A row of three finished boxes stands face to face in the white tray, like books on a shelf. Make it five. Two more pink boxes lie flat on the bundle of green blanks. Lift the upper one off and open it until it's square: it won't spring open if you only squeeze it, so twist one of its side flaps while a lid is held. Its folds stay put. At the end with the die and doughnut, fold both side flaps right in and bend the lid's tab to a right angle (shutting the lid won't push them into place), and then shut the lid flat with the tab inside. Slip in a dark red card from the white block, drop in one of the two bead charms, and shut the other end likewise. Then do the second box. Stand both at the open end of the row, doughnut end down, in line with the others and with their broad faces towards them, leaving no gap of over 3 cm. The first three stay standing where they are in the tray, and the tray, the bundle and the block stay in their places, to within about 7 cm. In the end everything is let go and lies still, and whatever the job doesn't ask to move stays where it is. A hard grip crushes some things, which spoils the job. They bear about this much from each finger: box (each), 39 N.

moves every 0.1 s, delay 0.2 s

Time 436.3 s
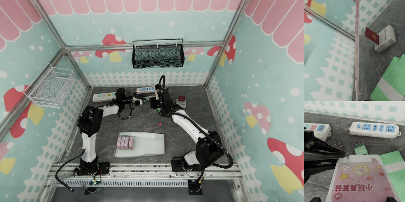C553 R500673385460554574591518537062 L486688400596511526506583444006

L500502501
L500502501
L500502501
L500502501
L500503501
L500503500
L500503500
L500503500
L500503500
L500503500
L500503500
L500502500
L500502500
hold
L500502500
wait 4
L500501500500500500515
L500501500500500500515
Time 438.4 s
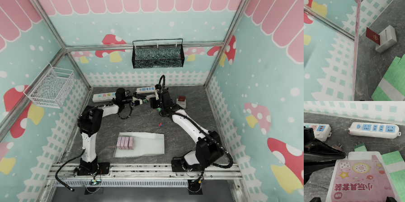C553 R500673385460554574591518537062 L486688401596511526506583445002

L500501500500500500509
hold
L500497500
L500497500
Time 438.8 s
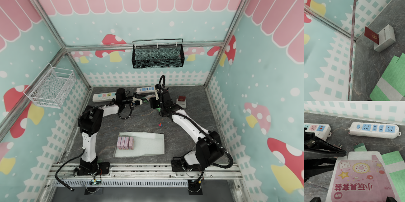C553 R500673385460554574591518536062 L486689401596511525505583444016

L499499502
L497501504
L497502505
L497502504
L499500502
L500497501
L501496500
L501497500502501500489
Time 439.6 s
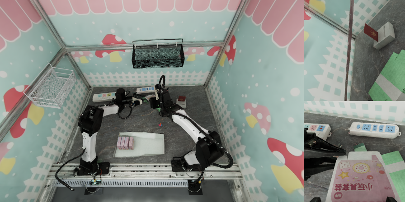C553 R500673385460554574591518536062 L485691402596512526506582443016

L501496501502501500489
L501497500502501500495
L501498500
hold
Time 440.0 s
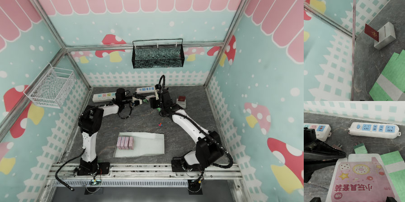C553 R500673385460554574591518537062 L485690402596511526506582444002

hold
hold
hold
hold
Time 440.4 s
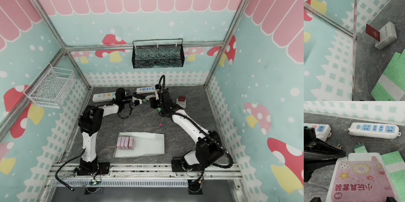C553 R500673385460553574591518536062 L485690402596511526506583445001

hold
R499498500503496494500
R498496501506492488500
R497494501509489482500
R495493502511487479500
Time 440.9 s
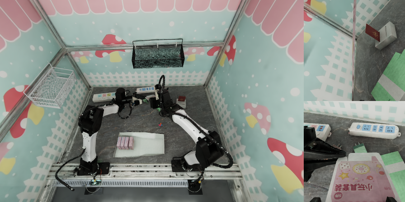C553 R500673385460554574591515539062 L485690402596511526505583445001

R494491503512486478500
R494491503512486476500
R493491502512486476500
R492492502512486476500
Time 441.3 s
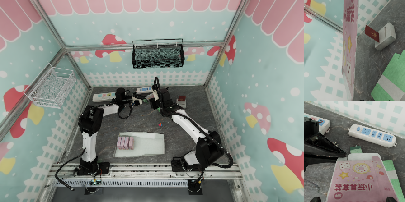C553 R499672385459553575587497549062 L485690402596511525505583445001

R492493502512486476500
R492493501512486475500
R491494501512486475500
R491494501512486475500
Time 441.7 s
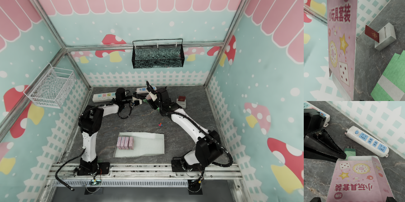C553 R497670385460553575576473559062 L485690402596511525505583445001

R491495500511486476500
R491495500511486476500
R491496500511486476500
R490497499512486475500
